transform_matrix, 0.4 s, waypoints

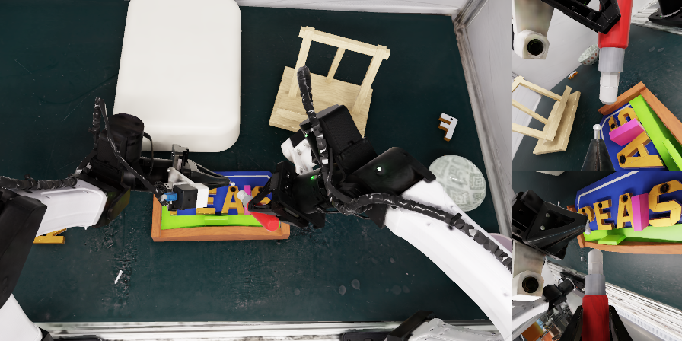R 214 -56 178, 1 66 -75, -24 -73 -64, 22. L 283 7 117, -1 -97 -22, -78 14 -61, 3. Camera -5 5 860, 38 -7 -92, -3 -100 7
right matrix: 0.972 -0.236 0.006 0.214 -0.181 -0.729 0.661 -0.056 -0.152 -0.643 -0.751 0.178; gripper: 0.022
left matrix: -0.625 -0.780 -0.005 0.283 -0.170 0.143 -0.975 0.007 0.762 -0.609 -0.223 0.117; gripper: 0.003

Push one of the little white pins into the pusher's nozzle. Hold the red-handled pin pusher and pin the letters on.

right matrix: 0.972 -0.236 0.018 0.216 -0.185 -0.710 0.679 -0.053 -0.147 -0.663 -0.734 0.187; gripper: 0.000
left matrix: -0.688 -0.723 -0.057 0.278 -0.081 0.155 -0.985 -0.001 0.721 -0.673 -0.165 0.125; gripper: 0.000
